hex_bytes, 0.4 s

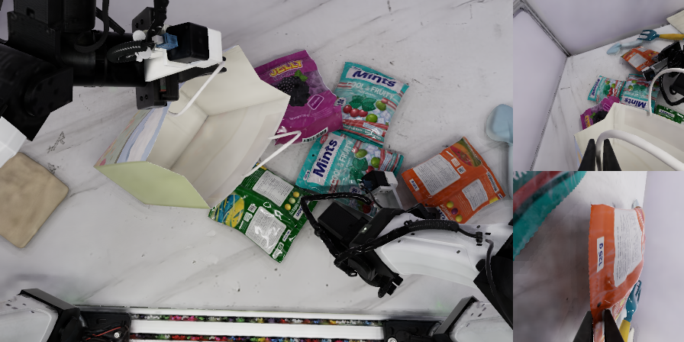R 290 755 197, 69 50 53, 49 -86 18, 11. L -52 469 308, 86 45 24, 4 41 -91, 4. Camera 788, 0 94 35, 100 0 0

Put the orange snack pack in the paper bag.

7D8A54734805802818F007FE8017FC7F6803805FC0
